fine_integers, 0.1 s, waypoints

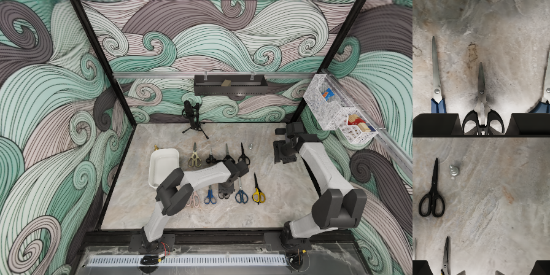R 317 -312 156, 40 0 -92, 1 -100 0, 41. L 205 -32 35, 21 3 -98, -2 -100 -4, 14. Camera -124 62 878, 65 -1 -76, -1 -100 0
31654,-31234,15552,-30742,-119,-6379,4062,20460,-3180,3468,-30892,387,-3333,1439

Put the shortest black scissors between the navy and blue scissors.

31679,-31294,15602,-30753,-56,-6389,4016,21319,-4123,1825,-30989,81,-3901,0
